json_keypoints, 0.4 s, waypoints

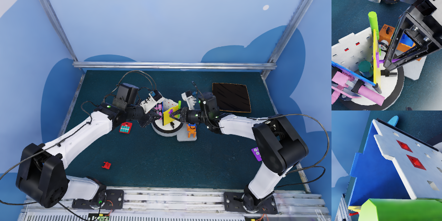R 340 7 133, 28 87 -41, 34 -49 -80, 9. L 309 78 192, 38 -66 -65, -86 -50 0, 29. Camera -123 27 847, 57 2 -82, 2 -100 0
{"right": {"points": [306.7, -97.7, 182.5, 334.8, 13.7, 144.9, 344.6, -0.5, 121.5]}, "left": {"points": [262.5, 157.3, 269.5, 287.4, 66.1, 191.6, 330.0, 90.8, 191.8]}}

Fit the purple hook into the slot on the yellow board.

{"right": {"points": [297.8, -80.4, 202.2, 339.3, 11.7, 136.7, 348.3, -2.3, 125.6]}, "left": {"points": [261.3, 156.0, 269.9, 286.6, 64.8, 191.9, 329.9, 90.5, 192.1]}}
